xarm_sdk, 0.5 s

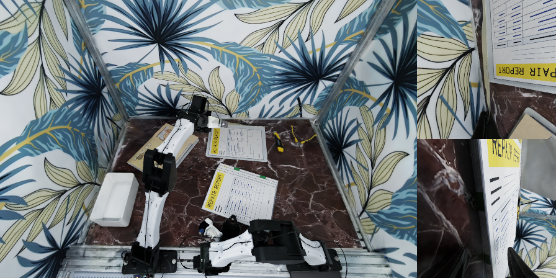R 135 -12 39, 85 -29 -44, 40 -21 89, 50. L 577 67 164, 59 -38 -71, -72 15 -68, 2. Camera -105 79 896, 62 0 -79, -1 -100 -1
right.set_servo_cartesian([134.5, -11.8, 38.7, 116.5, -3.7, 69.2])
right.set_gripper_position(460)
left.set_servo_cartesian([576.8, 66.9, 163.9, -136.5, -10.7, -111.7])
left.set_gripper_position(19)

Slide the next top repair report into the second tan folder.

right.set_servo_cartesian([142.3, -21.0, 50.7, 113.0, -0.3, 69.7])
right.set_gripper_position(463)
left.set_servo_cartesian([576.7, 67.1, 163.8, -136.5, -10.7, -111.7])
left.set_gripper_position(0)
